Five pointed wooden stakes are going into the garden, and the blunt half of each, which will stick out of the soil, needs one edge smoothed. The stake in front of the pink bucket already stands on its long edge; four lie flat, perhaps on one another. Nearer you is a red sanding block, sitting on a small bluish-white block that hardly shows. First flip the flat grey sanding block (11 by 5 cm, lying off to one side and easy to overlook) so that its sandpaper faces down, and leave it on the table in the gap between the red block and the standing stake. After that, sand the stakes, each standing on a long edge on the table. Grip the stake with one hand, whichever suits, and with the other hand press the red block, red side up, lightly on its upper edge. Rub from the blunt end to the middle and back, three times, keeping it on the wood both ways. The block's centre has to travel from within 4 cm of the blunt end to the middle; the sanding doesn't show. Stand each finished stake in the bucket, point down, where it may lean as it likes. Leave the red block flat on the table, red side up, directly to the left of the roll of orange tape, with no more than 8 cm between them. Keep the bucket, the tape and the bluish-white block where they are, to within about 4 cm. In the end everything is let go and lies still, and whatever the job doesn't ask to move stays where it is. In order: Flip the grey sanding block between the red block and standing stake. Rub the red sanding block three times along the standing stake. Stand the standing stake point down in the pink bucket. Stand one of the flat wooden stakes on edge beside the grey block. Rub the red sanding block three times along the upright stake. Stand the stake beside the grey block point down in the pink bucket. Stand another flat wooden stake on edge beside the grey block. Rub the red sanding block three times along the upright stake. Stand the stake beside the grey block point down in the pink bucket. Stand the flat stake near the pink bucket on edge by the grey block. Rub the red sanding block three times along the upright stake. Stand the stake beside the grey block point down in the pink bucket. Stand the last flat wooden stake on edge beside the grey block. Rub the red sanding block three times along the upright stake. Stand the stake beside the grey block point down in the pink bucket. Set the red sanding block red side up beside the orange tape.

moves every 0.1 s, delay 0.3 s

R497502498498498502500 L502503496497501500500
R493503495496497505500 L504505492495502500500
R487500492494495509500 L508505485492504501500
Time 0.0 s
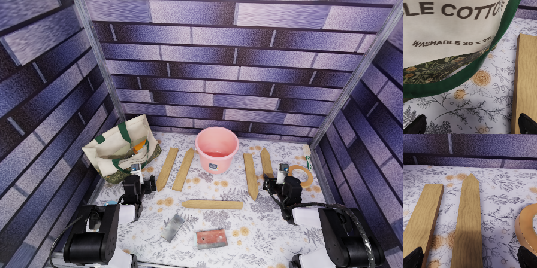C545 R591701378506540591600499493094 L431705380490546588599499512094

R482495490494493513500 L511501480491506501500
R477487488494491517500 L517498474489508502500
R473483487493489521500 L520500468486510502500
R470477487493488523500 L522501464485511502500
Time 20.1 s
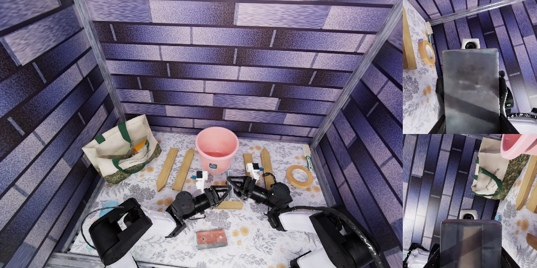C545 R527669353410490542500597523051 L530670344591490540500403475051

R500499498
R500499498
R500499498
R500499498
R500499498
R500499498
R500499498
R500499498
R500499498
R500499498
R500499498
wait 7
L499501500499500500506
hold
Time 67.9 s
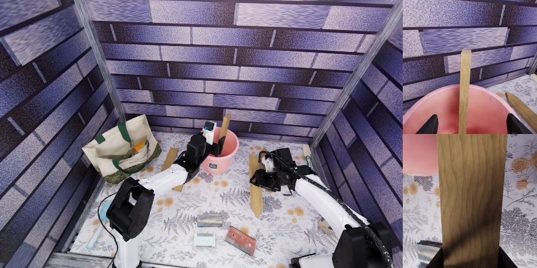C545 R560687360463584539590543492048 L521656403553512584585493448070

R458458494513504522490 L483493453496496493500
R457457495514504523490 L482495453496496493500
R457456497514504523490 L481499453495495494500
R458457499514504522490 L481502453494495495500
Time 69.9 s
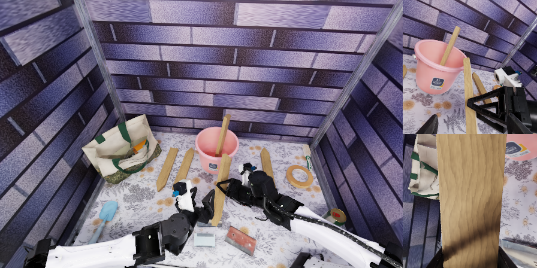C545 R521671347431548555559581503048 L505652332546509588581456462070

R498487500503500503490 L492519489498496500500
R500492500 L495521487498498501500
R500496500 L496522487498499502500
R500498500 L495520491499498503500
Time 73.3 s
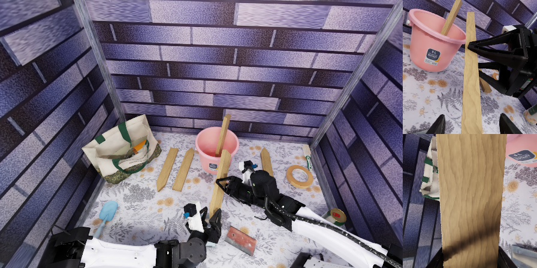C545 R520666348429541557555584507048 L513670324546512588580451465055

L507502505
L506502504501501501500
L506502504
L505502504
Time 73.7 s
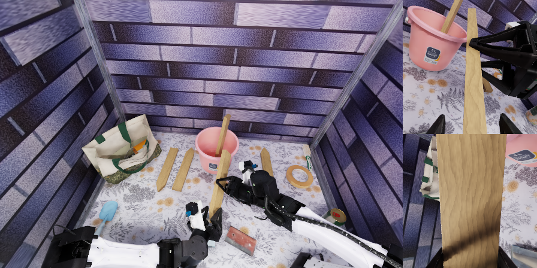C545 R520666348429541557555584507048 L514671326546513588580451465055

L504500503
L504499502
L504499502
L504500502
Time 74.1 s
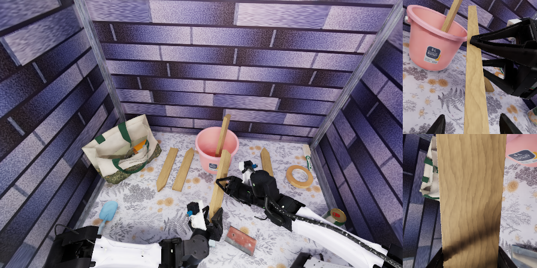C545 R520666348429541557555584507048 L514672326546513588581452465055

L503500502
L503499501
hold
L501499500500500500475
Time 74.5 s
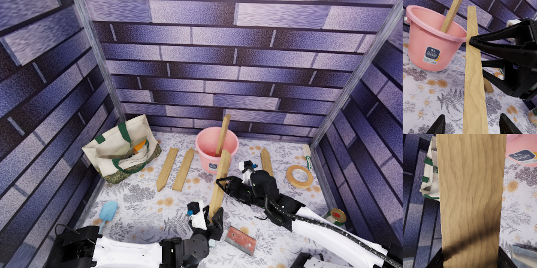C545 R520666348429541557555584507048 L515672327546513588580452465055

L500499500499500500475
L500499500499500500460
L499499500499500500470
L499498500500500500483
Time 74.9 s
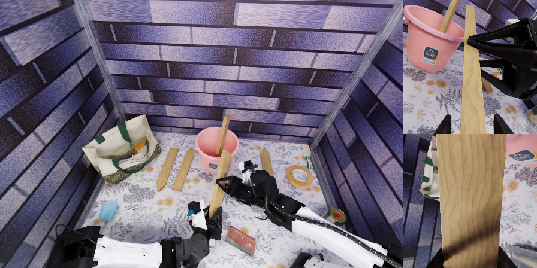C545 R520666348429541557555584507048 L515672327547512588580452464037

L499498500500500500483
L499498500500500500483
hold
hold
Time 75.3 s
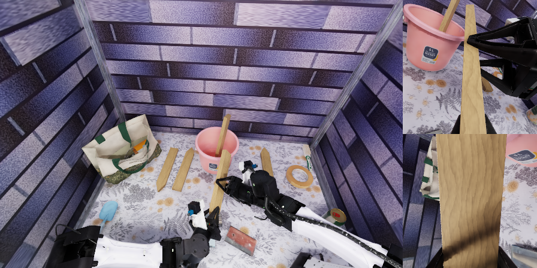C545 R520666348429541557555584507048 L515672327547513587580452464018

hold
hold
hold
hold
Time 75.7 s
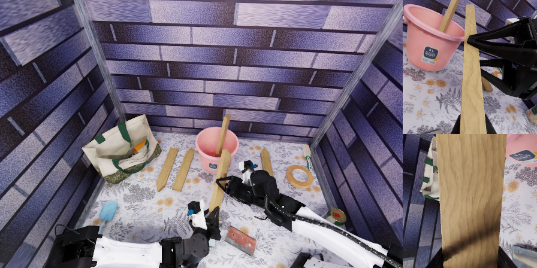C545 R520666348429541557554584507048 L515672327547513587580452464018

hold
R501501500500500500507
hold
R504502497499500499517 L500500500
R506502494499499498516
R512503488499498497522 L501500499
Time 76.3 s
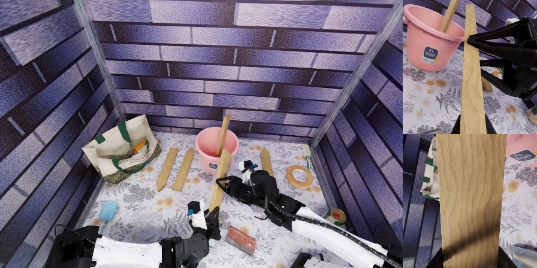C545 R520666348429541557554584507048 L515672327547513587580452464018

R518507483497497495513 L502498499
R522512477497494491507 L502500499501503500490
R525519473497492488500 L503501498501506501490
R523530471498488483500 L501504499502510504490
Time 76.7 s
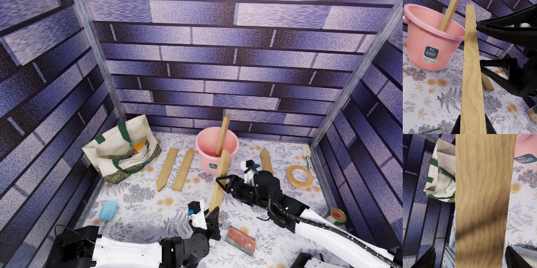C545 R521662346428538558553584510072 L515672327547514587581453464018

R522538470499486481500 L499506499502513505490
R518547472499483478500 L495509500503517507490
R516552473499482476500 L495510499504521509490
R514553474500481475500 L494512499505525510490
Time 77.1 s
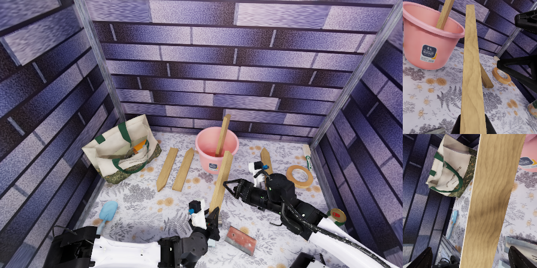C545 R528659339427539556558579520075 L515674327551515585580456460018

R514553473500481475500 L495513497505528511490
R515551473500481476500 L493516498505528512490
R515549474500482476500 L491518498505528512490
R515549474501482476500 L487522499506529512490
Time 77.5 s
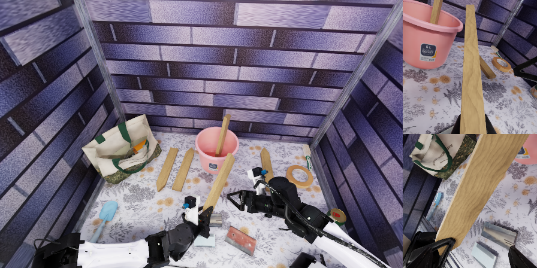C545 R531667333428551547568565534075 L510677330561518577577464447018

R516549474501482476500 L485525499506531512490
R516549476501483476505 L485526497506533511490
R516548477501483476505 L487524495506534511490
R513540482499488481500 L497516489506530507490
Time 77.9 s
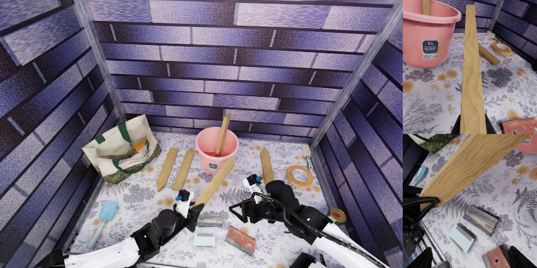C545 R534676328432562539572548549075 L501684336571525566571475434018

R514542483499488481500 L496517488507531507490
R515543482499488480500 L493516491508533507490
R514539483498490482500 L493511495507527505490
R514541483498489480507 L492510495509528505490
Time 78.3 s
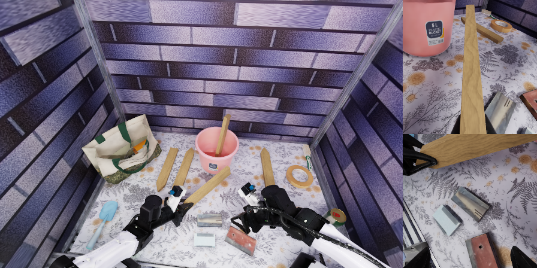C545 R536683324438571533571532563079 L492693340579534551559483421018

R515543482499488479507 L491512493511532505490
R515539484498491482500 L493511493508526503490
R516540483498491481500 L491514495507522503490
R516540483500490480500 L493515493506521502490
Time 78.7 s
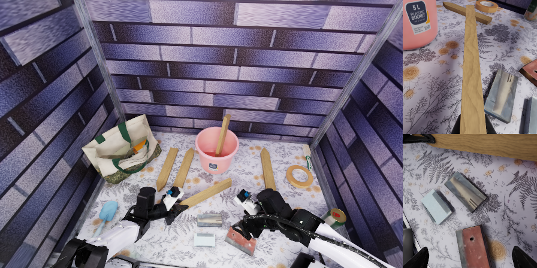C545 R537689321444577530566520572084 L486700342584541536543490410018

R515544480499489480507 L493515499504517501490
R516546481499489481507 L493514503503512499490
R516540485498492484500 L500507497501509497490
R513535487498494487500 L504502495500506495490
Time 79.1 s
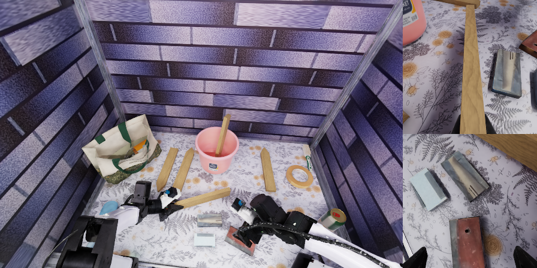C545 R538697318452584526559508581087 L481707345585546524528498404018

R512528489497497490500 L506498495499505494490
R512525490496499492500 L506496495499504494490
R511521491496501493500 L506496495499504494490
R511518492495501494500 L506495496499504493490
